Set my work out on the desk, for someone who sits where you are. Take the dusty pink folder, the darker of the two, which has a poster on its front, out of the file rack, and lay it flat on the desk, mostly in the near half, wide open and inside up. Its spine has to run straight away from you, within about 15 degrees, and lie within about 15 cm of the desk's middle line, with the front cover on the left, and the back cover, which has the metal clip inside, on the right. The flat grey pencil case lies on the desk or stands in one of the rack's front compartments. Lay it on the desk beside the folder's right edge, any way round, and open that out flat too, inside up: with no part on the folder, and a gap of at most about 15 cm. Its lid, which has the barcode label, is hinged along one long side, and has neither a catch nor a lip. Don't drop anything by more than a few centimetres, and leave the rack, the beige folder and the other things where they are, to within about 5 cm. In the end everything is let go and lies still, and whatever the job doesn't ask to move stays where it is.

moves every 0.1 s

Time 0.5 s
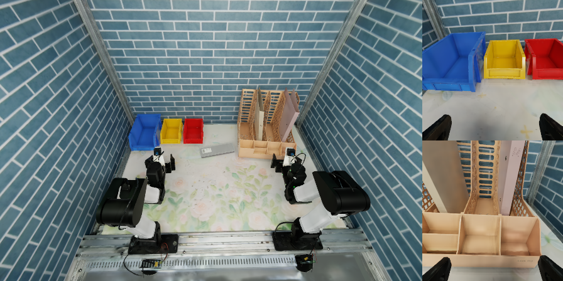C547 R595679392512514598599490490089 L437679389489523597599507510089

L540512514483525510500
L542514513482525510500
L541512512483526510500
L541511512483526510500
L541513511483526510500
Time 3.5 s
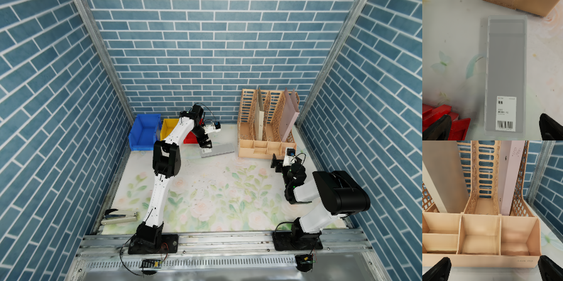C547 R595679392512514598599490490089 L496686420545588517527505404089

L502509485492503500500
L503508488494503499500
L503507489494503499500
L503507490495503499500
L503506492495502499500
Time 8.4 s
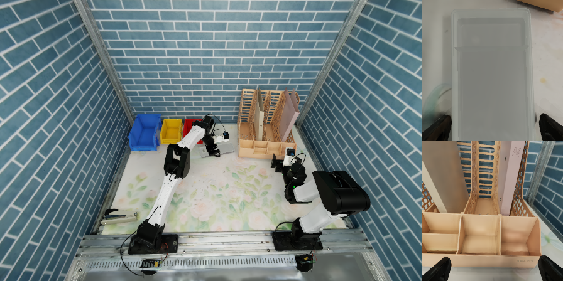C547 R595679392512514598599490490089 L510706420546588508521498402089

L500508501
L500500500
L500500500
hold
hold
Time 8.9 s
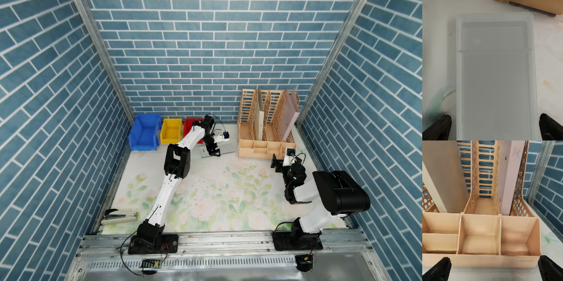C547 R595679392512514598599490490089 L510706420547588509521499402089

L500503499
L500504499500500500495
L500504499500500500495
L499503499500500500490
L500500500501500500490
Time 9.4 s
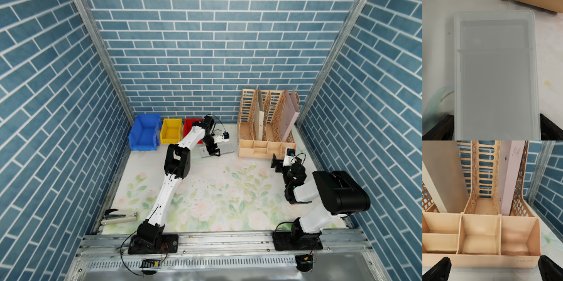C547 R595679392512514598599490490089 L510707421546588509521499402079

L499500499500500500490
L499500498499500500490
L499499498499500500490
L498499498499500501490
L498499498499500501490
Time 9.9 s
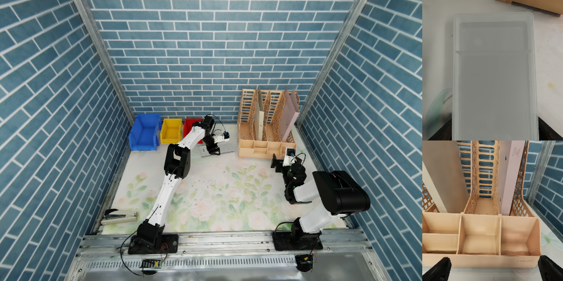C547 R595679392512514598599490490089 L510707421547588510521500402069

L498499497499500501495
L498499498499500501495
L498499498499500500495
L499499498499500500505
L498483487499498501500
L498466476499496501500
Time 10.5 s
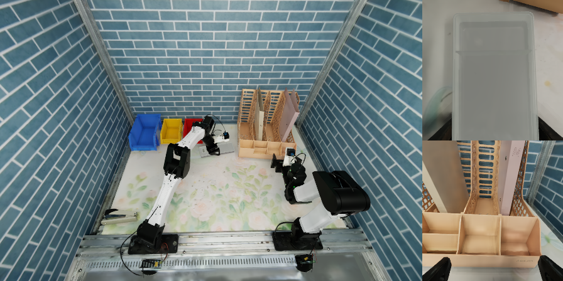C547 R595679392512514598599490490089 L509706418546589508522498402069

L500466465500492500500
L507468466504489498500
L512472471509487496500
L515474494512489494500
L517475499513488494500
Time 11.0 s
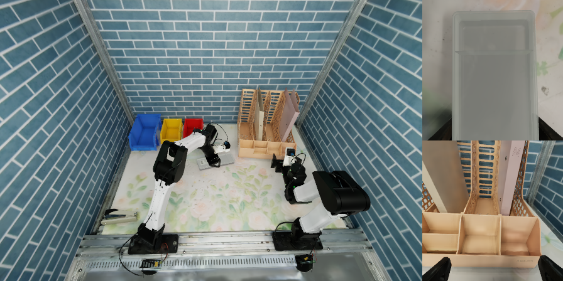C547 R595679392512514598599490490089 L509703396539592504531491405069

L518477498514486493500
L515479485512484494500
L516476495512487494500
L524475498512486493500
L527477498512483493500
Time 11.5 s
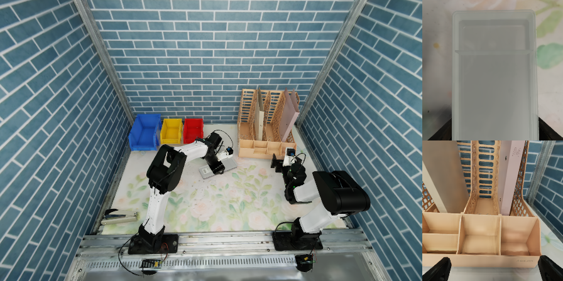C547 R595679392512514598599490490089 L511703384536593512545494411069

L525480490511481494500
L531478488511480493500
L537477490512478492500
L537477495511478492500
L534480499510478492500
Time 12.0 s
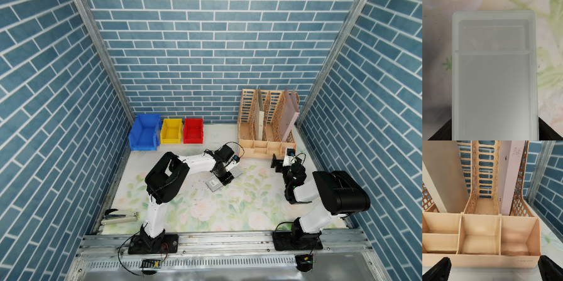C547 R595679392512514598599490490089 L520703370530593521560499420069

L530482503510480492500
L526484505510482492500
L523485507509484492500
L520485510508487492500
L517488513508491492500
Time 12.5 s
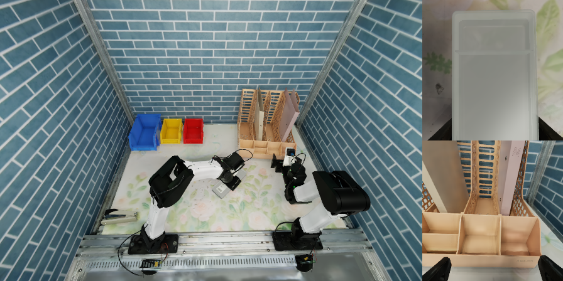C547 R595679392512514598599490490089 L526703365525593528572501431069

L515491515508493492500
L514494515508495492500
L514497514507497493500
L515498514507498493500
L516499514507498493500
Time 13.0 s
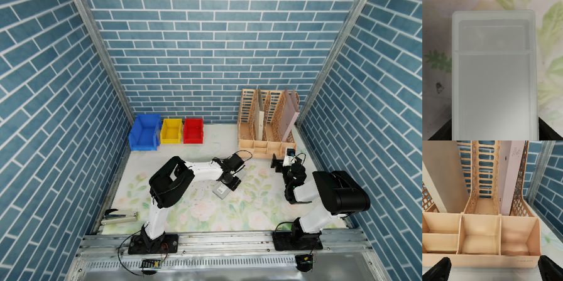C547 R595679392512514598599490490089 L526705366526592530575501434069

L515499513506498493500
L514498512506498494500
L514496513506499494500
L514495513506499495500
L514496513505499495500
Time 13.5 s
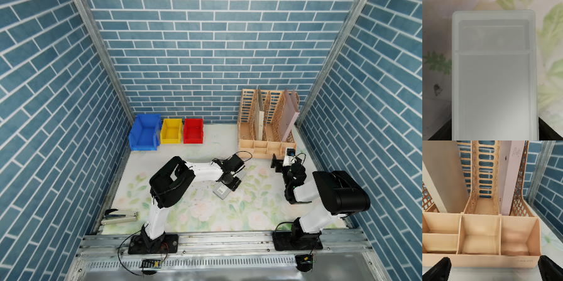C547 R595679392512514598599490490089 L526705366526591531575501434069

L513496512505499495500
L513495512505499495500
L511494510504499496500
L509493508503500496500
L507493505503500497500
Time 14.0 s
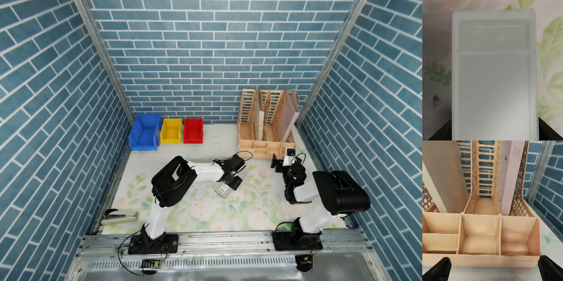C547 R595679392512514598599490490089 L528706368528589534576501435069

L504494503
L502496501
L501497501
L500497500
L500497500
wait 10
L500501500
L500504500
L500505500
L500508500
L500511500
L499512500
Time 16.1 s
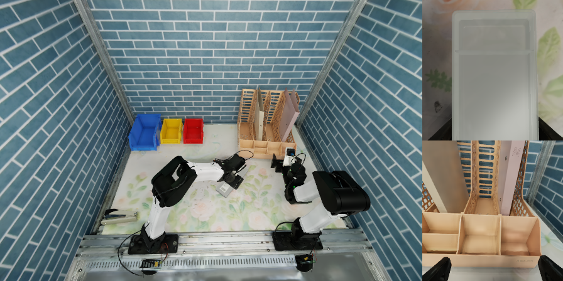C547 R595679392512514598599490490089 L530705370530588536576501435069

L498516499
L497520498
L496521497
L496523497
L496526497498500502500
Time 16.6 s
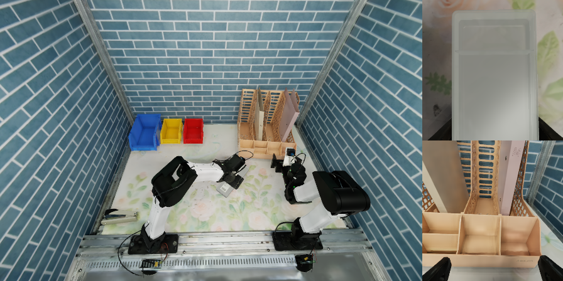C547 R595679392512514598599490490089 L530705370532587538576500435069

L495526497498500503500
L495529496497500503500
L495530496497500503500
L495531496497500503500
L495533496497500503500
